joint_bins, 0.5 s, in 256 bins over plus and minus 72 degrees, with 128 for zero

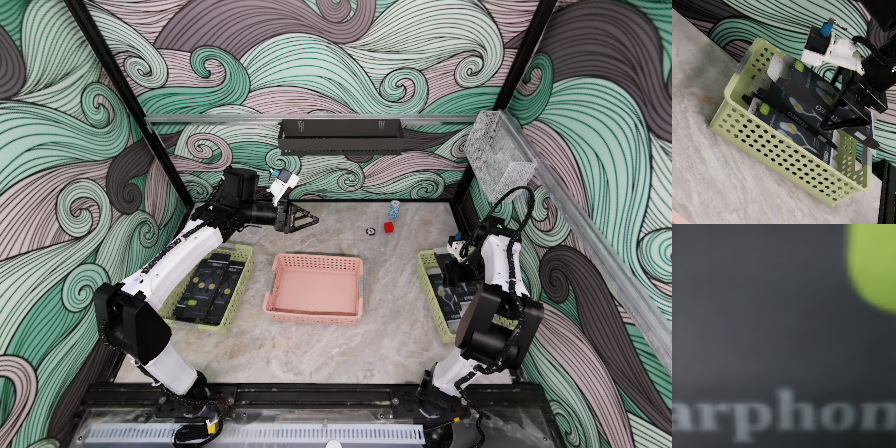R joints -25 94 78 -71 -6 -32, 282 -416 131, 9 7 -99, 14 -99 -6, 70. L joints -22 97 92 -27 54 -12, 359 7 336, 15 -94 -30, -75 -31 58, 89. Camera -133 -66 883, 65 1 -76, 0 -100 -1

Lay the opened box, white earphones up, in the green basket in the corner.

129 127 127 128 129 129 181 128 128 128 128 128 128 244
